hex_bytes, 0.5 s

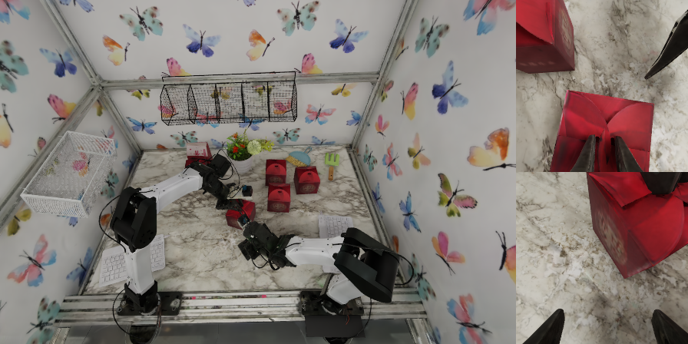R -51 833 352, -44 73 52, 75 -2 66, 81. L -94 782 460, 55 83 -10, -16 -1 -99, 21. Camera 893, -2 78 63, 100 3 0

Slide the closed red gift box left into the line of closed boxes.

8008008008008008001BF8449B058388D8857459D1
